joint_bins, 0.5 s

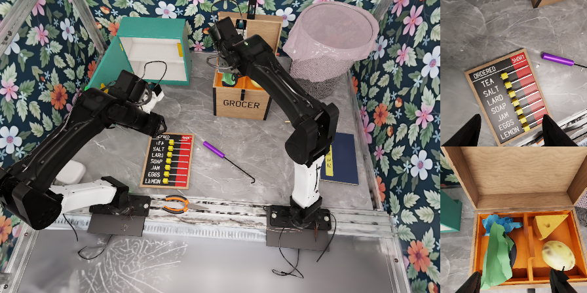R joints 39 110 117 -62 28 35, 419 -62 271, 69 -5 -72, -7 -100 0, 66. L joints -26 61 61 -64 7 -6, 214 185 191, 33 -27 -91, -38 -92 14, 62. Camera -197 -49 878, 46 3 -89, 7 -100 0

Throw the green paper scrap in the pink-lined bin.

135 150 164 107 138 143 179 128 128 128 128 127 129 167
